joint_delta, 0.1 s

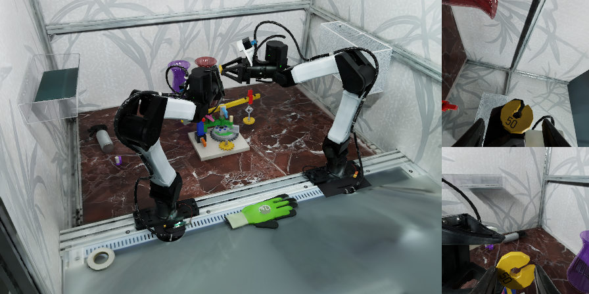R joints 28 84 53 31 -43 0, 329 -4 310, 33 94 0, 94 -33 0, 38. L joints -46 71 40 33 -13 -104, 313 32 301, 83 -55 3, 11 22 97, 58. Camera -805 397 861, 76 -26 -60, -32 -95 0

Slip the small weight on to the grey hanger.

R500500500499501500462 L508522510530514513499
